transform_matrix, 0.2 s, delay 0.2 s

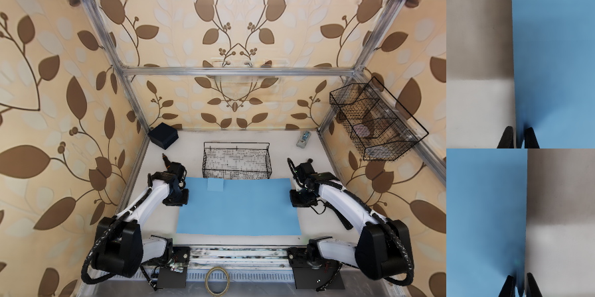R 200 -264 78, 9 3 -100, -1 -100 -3, 8. L 205 261 76, 10 -2 -99, -1 -100 2, 8. Camera -134 60 880, 63 1 -77, 1 -100 0
right matrix: 0.996 -0.009 0.086 0.200 -0.011 -0.999 0.031 -0.264 0.085 -0.032 -0.996 0.078; gripper: 0.008
left matrix: 0.995 -0.012 0.099 0.205 -0.010 -1.000 -0.021 0.261 0.099 0.020 -0.995 0.076; gripper: 0.008

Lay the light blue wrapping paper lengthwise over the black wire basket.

right matrix: 0.991 -0.016 0.133 0.191 -0.018 -1.000 0.016 -0.266 0.133 -0.018 -0.991 0.178; gripper: 0.000
left matrix: 0.990 -0.013 0.144 0.198 -0.012 -1.000 -0.008 0.264 0.144 0.006 -0.990 0.177; gripper: 0.000
